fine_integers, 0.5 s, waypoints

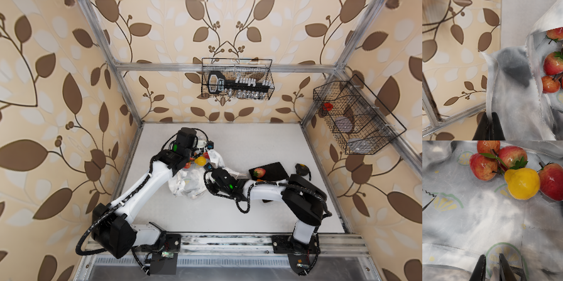R 278 79 62, 54 52 -66, 69 -72 0, 13. L 382 177 269, 86 1 -52, -52 2 -86, 2. Camera -122 69 890, 62 0 -78, 1 -100 0
27839,7944,6234,-24211,-9768,-10985,1257,38179,17681,26918,-15840,15982,-8791,172

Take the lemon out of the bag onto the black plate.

27847,7957,6251,-24207,-9766,-10989,1238,38324,17425,27189,-15760,15932,-9103,0
